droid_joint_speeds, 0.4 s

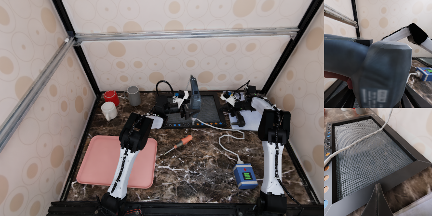R joints -8 149 122 -42 -51 -64, 568 -248 33, 32 74 -59, 91 -40 -1, 0. L joints -24 140 90 62 61 -10, 470 -64 182, 9 -99 11, -100 -9 -2, 76. Camera -143 84 877, 65 3 -76, 2 -100 -3

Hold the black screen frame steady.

[0.00, 0.00, 0.00, 0.00, 0.00, 0.00, 1.00, 0.00, -0.07, 0.01, 0.05, -0.01, 0.00, 0.62]
